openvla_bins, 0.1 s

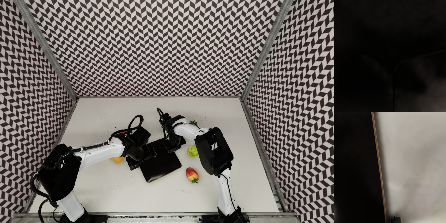R 39 207 962, 3 63 77, 90 -35 26, 0. L -107 245 893, 27 51 82, 84 -53 5, 92. Camera 886, 0 -64 -77

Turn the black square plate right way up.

128 128 128 128 128 128 0 128 128 127 131 131 125 254
